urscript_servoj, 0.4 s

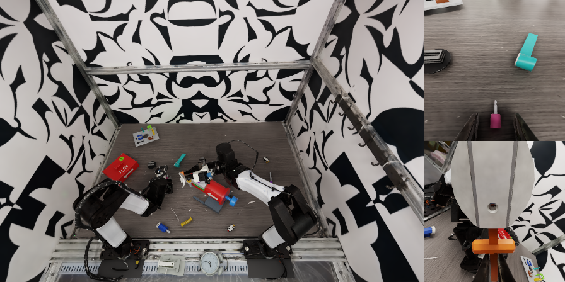R joints 33 86 52 18 -67 -55, 226 30 252, -19 98 -11, 73 22 65, 7. L joints -34 98 20 44 -27 -19, 332 175 17, 85 -1 -52, 0 -100 1, 38. Camera -133 -87 921, 62 1 -78, 0 -100 -2
servoj([0.5767, 1.5040, 0.9079, 0.3164, -1.1663, -0.9663]) # right
rq_move(235) # right
servoj([-0.5869, 1.7179, 0.3578, 0.7629, -0.4792, -0.3311]) # left
rq_move(148) # left

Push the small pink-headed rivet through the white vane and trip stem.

servoj([0.5767, 1.5040, 0.9079, 0.3164, -1.1677, -0.9663]) # right
rq_move(255) # right
servoj([-0.5836, 1.7303, 0.3520, 0.7750, -0.4695, -0.3308]) # left
rq_move(255) # left
